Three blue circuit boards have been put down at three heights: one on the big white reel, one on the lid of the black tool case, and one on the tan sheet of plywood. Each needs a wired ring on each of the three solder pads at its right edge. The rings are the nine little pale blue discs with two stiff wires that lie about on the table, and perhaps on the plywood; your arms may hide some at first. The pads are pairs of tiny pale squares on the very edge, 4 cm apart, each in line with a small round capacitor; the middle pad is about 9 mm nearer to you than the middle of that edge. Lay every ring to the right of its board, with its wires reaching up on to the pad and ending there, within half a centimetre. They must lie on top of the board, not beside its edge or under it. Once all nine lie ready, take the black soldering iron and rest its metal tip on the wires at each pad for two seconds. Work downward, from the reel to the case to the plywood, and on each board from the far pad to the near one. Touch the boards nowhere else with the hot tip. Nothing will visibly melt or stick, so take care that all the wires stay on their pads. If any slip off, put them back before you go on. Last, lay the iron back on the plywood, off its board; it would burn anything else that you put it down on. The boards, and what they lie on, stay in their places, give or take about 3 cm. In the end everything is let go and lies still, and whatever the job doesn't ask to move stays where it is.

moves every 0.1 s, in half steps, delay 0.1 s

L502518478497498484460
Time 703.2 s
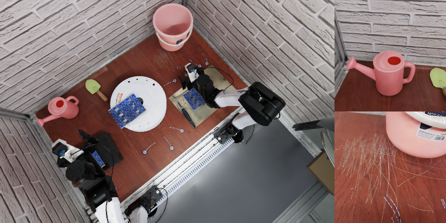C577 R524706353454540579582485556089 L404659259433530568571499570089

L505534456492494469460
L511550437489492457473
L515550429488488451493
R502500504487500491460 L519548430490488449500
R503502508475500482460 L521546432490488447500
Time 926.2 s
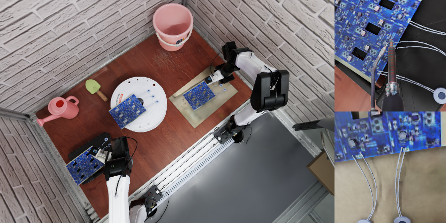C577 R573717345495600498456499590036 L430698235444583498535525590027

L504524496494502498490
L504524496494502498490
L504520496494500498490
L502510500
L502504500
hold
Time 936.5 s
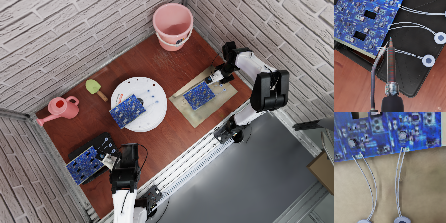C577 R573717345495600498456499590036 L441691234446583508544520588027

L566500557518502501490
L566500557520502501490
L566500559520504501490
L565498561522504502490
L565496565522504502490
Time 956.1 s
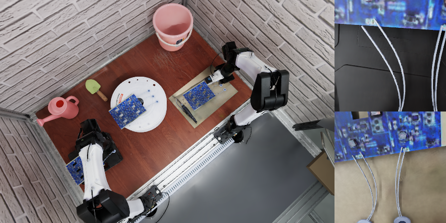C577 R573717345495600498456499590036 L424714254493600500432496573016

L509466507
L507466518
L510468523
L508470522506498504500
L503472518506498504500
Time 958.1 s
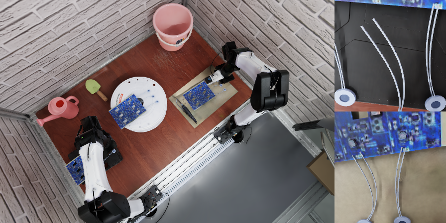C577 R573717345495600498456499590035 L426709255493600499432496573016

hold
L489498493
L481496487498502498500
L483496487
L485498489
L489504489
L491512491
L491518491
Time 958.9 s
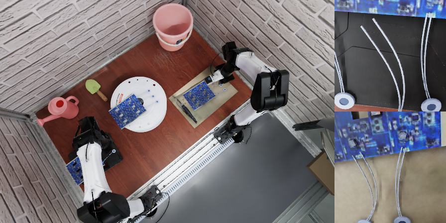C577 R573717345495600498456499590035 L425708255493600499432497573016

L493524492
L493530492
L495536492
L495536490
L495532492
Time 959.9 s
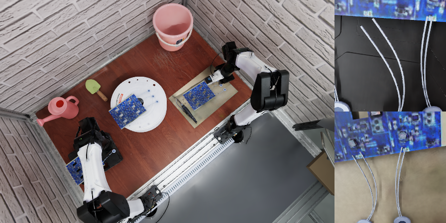C577 R573717345495600498456499590035 L424710255493600500433496574016

L497520492
L500516496
L500512498
L502508498
hold
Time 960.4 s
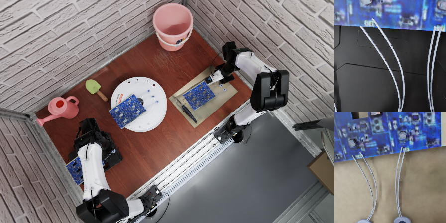C577 R573717345495600498456499590035 L424713254494600498433497574016

hold
hold
hold
L500500500
L500500500
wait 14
L498500500
hold
hold
hold
hold
L500498502500500500514
L500498502500500500508
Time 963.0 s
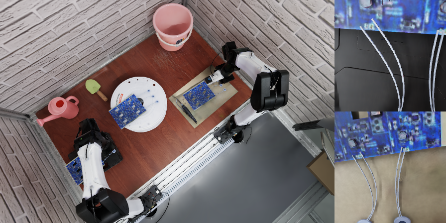C577 R573717345495600498456499590035 L424713254494600498433498574018

hold
hold
hold
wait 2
L500484500
L500468500
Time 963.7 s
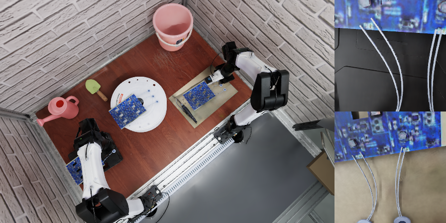C577 R573717345495600498456499590035 L424713254494600498433498574024

L500454500
L502448496
L501462488500500500512
L497476482500500498512
L492484478500500500507
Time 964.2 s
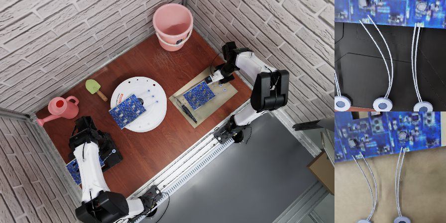C577 R573717345495600498456499590035 L423707254494600498432498574032

L489484481
L489484483
L493484488
L497484490
L499484492
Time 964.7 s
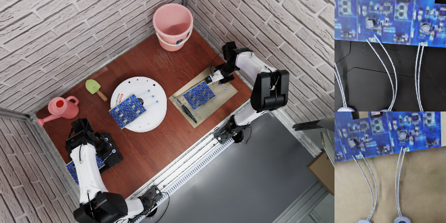C577 R573717345495600498456499590035 L421707252495600496432500573036

L502484494
L502486494
L502486494
L502488494
L502496494
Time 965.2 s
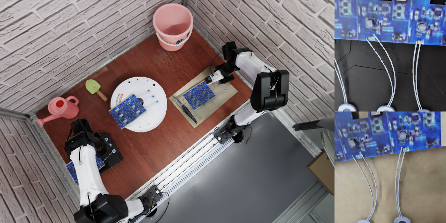C577 R573717345495600498456499590035 L421705252494600498432497574036

L502504494
L500506494
L498504498
hold
hold
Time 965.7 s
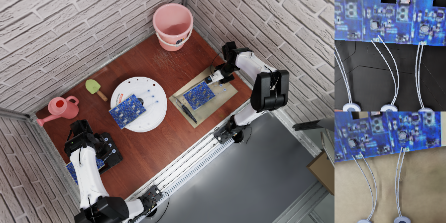C577 R573717345495600498456499590035 L421705251494600498432497574036

hold
L525492514504510502513
L550482526508520503513
L546482525508520503506
L555472536512526505500
L557470540514526505500
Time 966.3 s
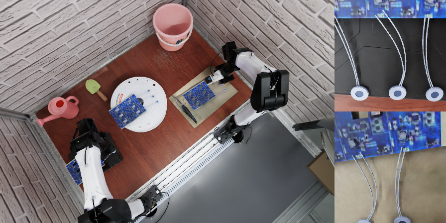C577 R573717345495600498456499590035 L427703253493600500439496579048

L567468543515530507500
L576466549517534507500
L576472551517534509500
L574478549517534509500
L574486551517534511500
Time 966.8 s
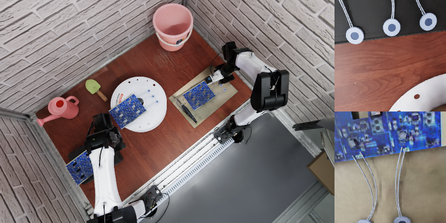C577 R573717345495600498456499590035 L441698260491599508456489589048

L572490553519534513500
L572492555519534515500
L572490557521534515500
L572488559521534517500
L570488559521534517500
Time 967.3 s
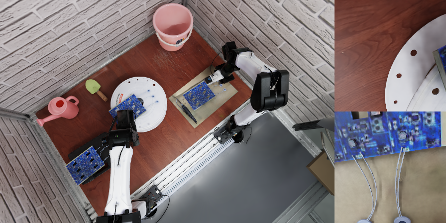C577 R573717345495600498456499590035 L457697268489598517479481596048

L572488559521534517500
L572490559519534517500
L573492561519534519500
L575492565517532519500
L575492571518532521500
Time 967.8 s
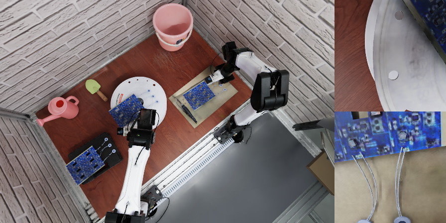C577 R573717345495600498456499590035 L471696274486595527502473596048

L578488575520532521500
L577488573520532521500
L577486571520532521500
L579490570520532523500
L581492568520532523500
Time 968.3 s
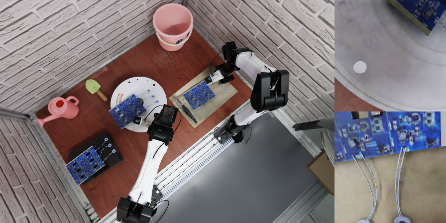C577 R573717345495600498456499590035 L487696283481591536528470591048

L581502568518532523500
L579510566518530523500
L577520565518528523500
L577526565518528523500
L579528564518528521500
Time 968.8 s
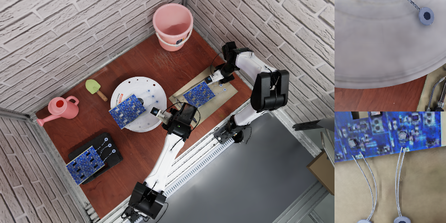C577 R573717345495600498456499590035 L502701290477587544551472582048

L581526566518528521500
L581526564520528521500
L579524562520526521500
L560514550517520517500
L553510546515516513500
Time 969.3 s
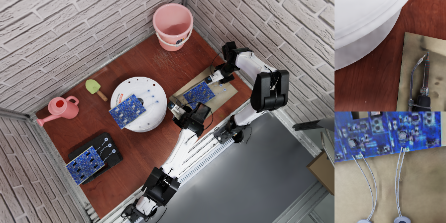C577 R573717345495600498456499590035 L515709298474582551568478570048

L547506543515514513500
L549506543515512511500
L547510537513512511500
L538508529511510507500
L530508526512506503500
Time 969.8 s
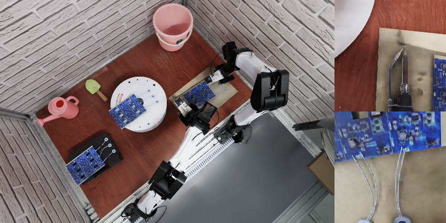C577 R573717345495600498456499590035 L520712302472579555574481564048

L526508522512504501500
L526512522512504501500
L525520518510504501500
L525526516508504501500
L523526514506502502500
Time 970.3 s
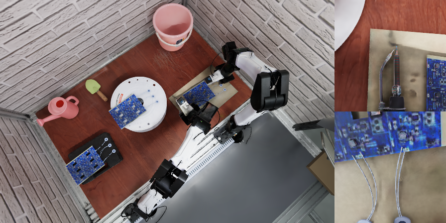C577 R573717345495600498456499590035 L522713304472577558576481562048

L521522511506502504500
L519518511506502502500
L519508511508502501500
L519506513508502499500
L519506511508502499500
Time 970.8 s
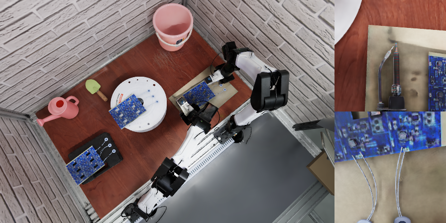C577 R573717345495600498456499590035 L523715304472577558577482562048

L519506511508502499500
L517508509
L510508505
L502504504
hold
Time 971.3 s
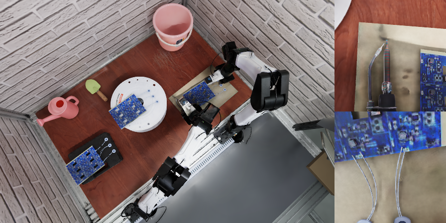C577 R573717345495600498456499590035 L525716305472575560577480560048

hold
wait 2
L498506498
L500514498498502500500
L500528498
L498538498
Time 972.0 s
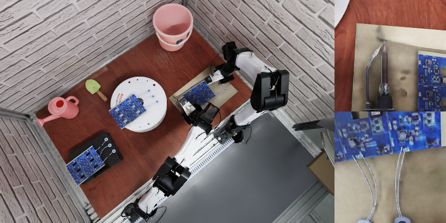C577 R573717345495600498456499590035 L525717305473574561577479560048

L500542498
L500536498
L500530498
L500524500
L500526500
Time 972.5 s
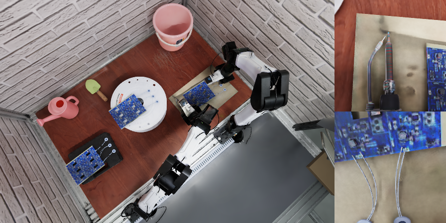C577 R573717345495600498456499590035 L525722305473574561578480560048

L500530498
L498532496
L498526498
L498518498
L500514498
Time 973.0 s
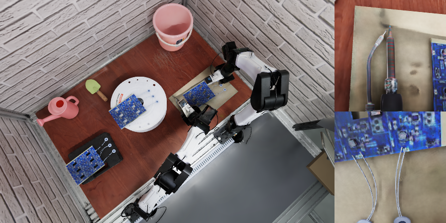C577 R573717345495600498456499590035 L525725305473574561578480560048

L498512498
L498512496
L498512496
L498512496
L500508498
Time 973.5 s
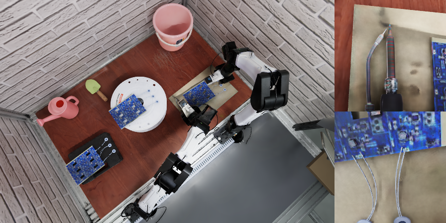C577 R573717345495600498456499590035 L525726305473574561578480559048

L500506498
hold
hold
hold
L502500498500500500481
L502500500500500500481
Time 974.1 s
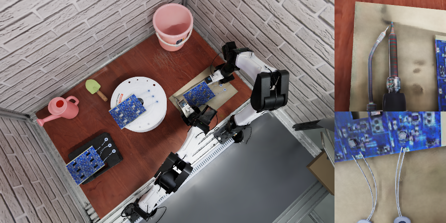C577 R573717345495600498456499590035 L525726305473575561578480560044

L502500500500500500490
hold
hold
hold
L500500500500500500470
L500500500500500500470
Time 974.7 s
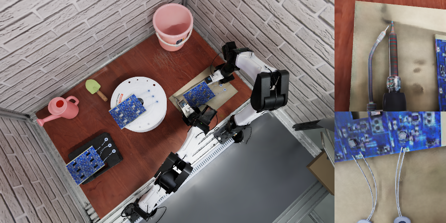C577 R573717345495600498456499590035 L525727305473575561578480560030

L500500500500500500472
L500500500500500500472
L500500500500500500472
L500472500
L500444500
L500444502
L502446504
L505448508506498496490
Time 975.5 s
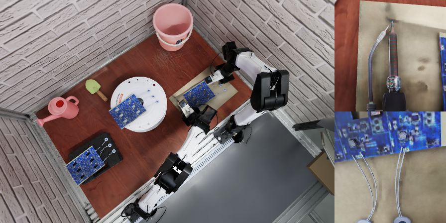C577 R573717345495600498456499590035 L525726304471576558578483560029

L505448512508498495490
L507448514510498493490
L507452514510498493490
L507456512510498495490
L505458510510498495490
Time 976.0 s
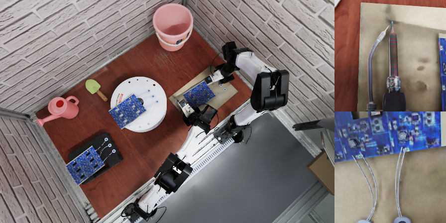C577 R573717345495600498456499590035 L525725304471576558578484560029

L503464508508498495490
L500478506506498498490
L498494502
L498506500
L496510498
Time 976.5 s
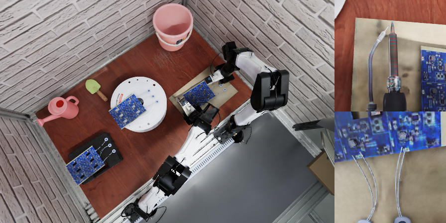C577 R573717345495600498456499590035 L526719305473575561578480560029

L496508498
L496508498
L496508498
L498510498
L498510498
L498510498
L500510498
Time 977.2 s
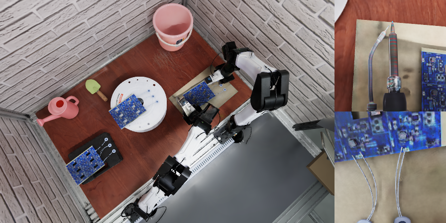C577 R573717345495600498456499590035 L525719305473575561577480560029

L488482495
L477456490494500500490
L466432480492500503490
L462408471492500501490
L458396471492500499490
L455398467490500499490
L453412461486500499490
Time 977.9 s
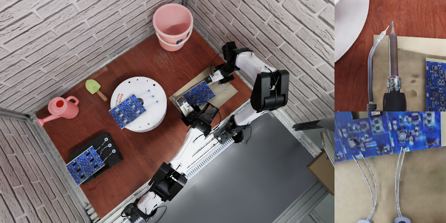C577 R573717345495600498456499590035 L520707302471575559577482561029

L455418459484502499490
L450436453482502499490
L444448448482502499490
L436464441482500499490
L427482433478500500490
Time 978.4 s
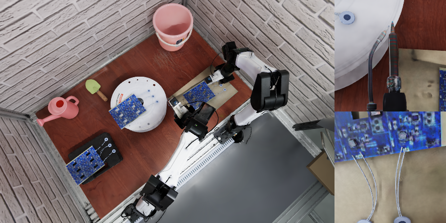C577 R573717345495600498456499590035 L511694295469578554576486564029

L427492431476500502490
L429494431476502500490
L431494431476502500490
L431492431476502500490
L431492433476502500490
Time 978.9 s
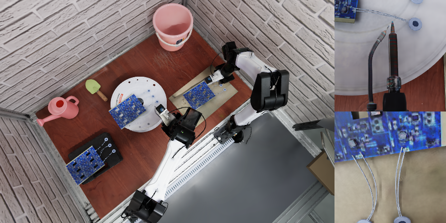C577 R573717345495600498456499590035 L496692284465583544574495568029

L431494431476502500490
L431496429476502500490
L432496427476502498490
L432498427476502498490
L434498427474502498490
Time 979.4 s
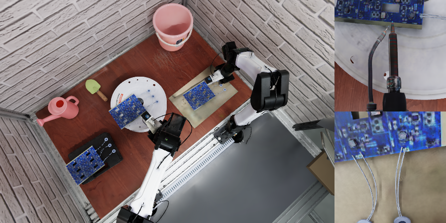C577 R573717345495600498456499590035 L481690273463586535571503570029

L434500427474504500490
L434500427474504500490
L434502427474504500490
L434500427474502498490
L436504426474504498490
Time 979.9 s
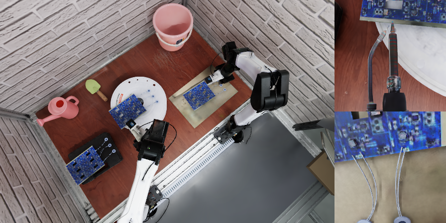C577 R573717345495600498456499590035 L466689262460588525569512571029

L438506426474504498490
L440512426474504498490
L441518428474504498490
L441522428474504496490
L441524430474504496490
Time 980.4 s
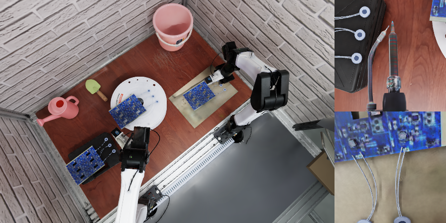C577 R573717345495600498456499590035 L451690250457589513566521572029

L443522432476506496490
L445522436478506496490
L445520440480506495490
L450518449484506495490
L463516463488508497490
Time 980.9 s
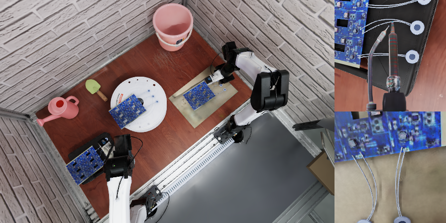C577 R573717345495600498456499590035 L438693238456590500563531571029

L472514470490508497490
L476512476490508497490
L476510478492506497490
L480508479492506497490
L485506483494506498490
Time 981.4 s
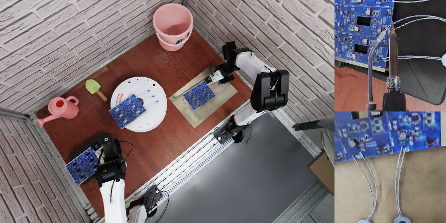C577 R573717345495600498456499590035 L430695232456589494564536568029

L487506485496504498490
L493506488
L495510492494502496490
L500514496492504497490
L500514496492502495490
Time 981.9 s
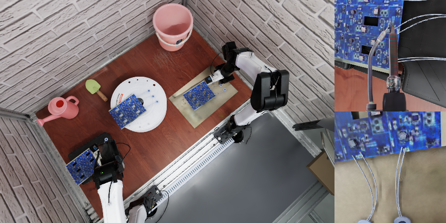C577 R573717345495600498456499590035 L428696230456589493564538567029

L500516496492502495490
L502518494492502495490
L502514496494502496490
L502512496494502496490
L502512494494500496490
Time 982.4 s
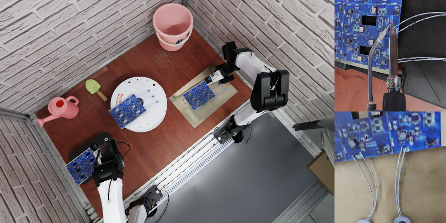C577 R573717345495600498456499590035 L428697230456589491565539566029

L502510494494500496490
L502510494496502496490
L502510494496502496490
L502508494
L502506496
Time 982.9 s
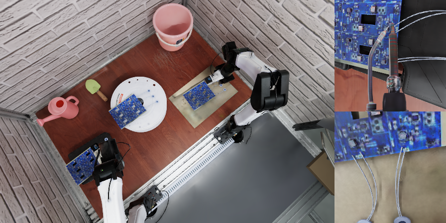C577 R573717345495600498456499590035 L428698230456589490565539565029

L502504498
L504504500
L504504500
L504502500
hold
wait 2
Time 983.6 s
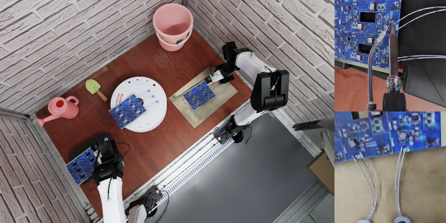C577 R573717345495600498456499590035 L428698229457590489566540564029

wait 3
L500502498498500498490
L500506496496500498490
L500508496
L500510496494498498490
L498506498
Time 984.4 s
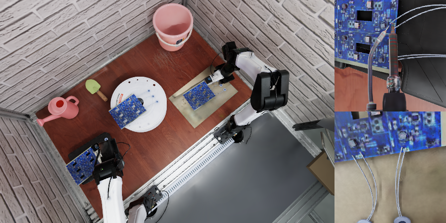C577 R573717345495600498456499590035 L428699229458590488566539564029

L498504498
hold
hold
L498498498
hold
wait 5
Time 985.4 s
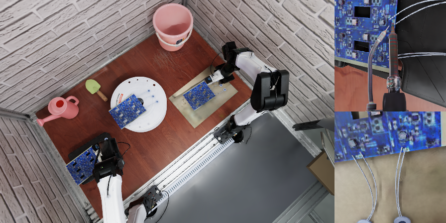C577 R573717345495600498456499590035 L428700229459590486566540563029

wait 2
L498500502
L498502502498500500490
L498504502
L498504502
L498502502498500500490
L498502502
hold
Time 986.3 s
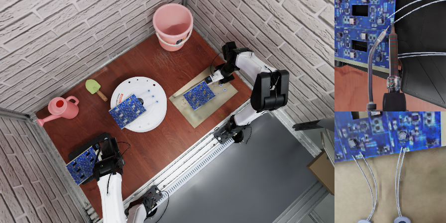C577 R573717345495600498456499590035 L428701229459590485567541563029

L498500502
L500502500
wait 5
L500502502498500500490
L498504502
L500504500
hold
hold
hold
hold
L500504500
L500504500
